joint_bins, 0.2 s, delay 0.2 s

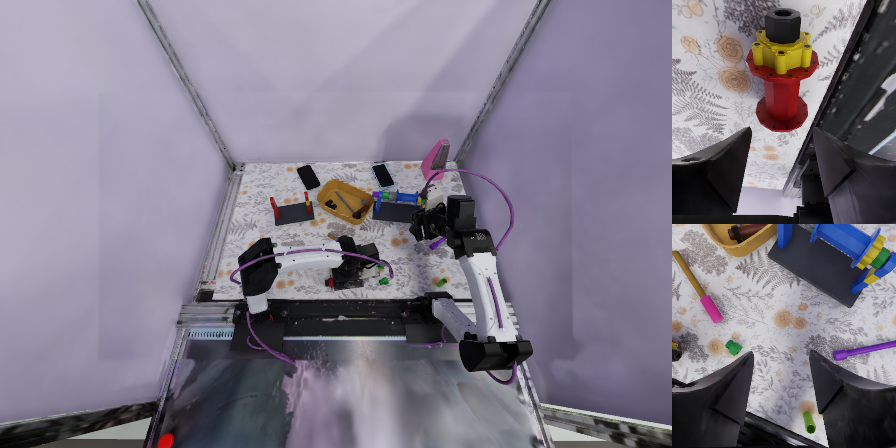R joints 2 52 60 -51 -17 -15, 240 -249 239, 69 33 -65, 43 -90 0, 54. L joints -71 104 78 -64 -2 11, 111 26 81, 5 0 -100, -99 -14 -5, 62. Camera -174 11 958, 51 2 -86, 1 -100 -2

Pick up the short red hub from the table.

128 128 128 128 128 128 157 129 131 124 135 128 128 181
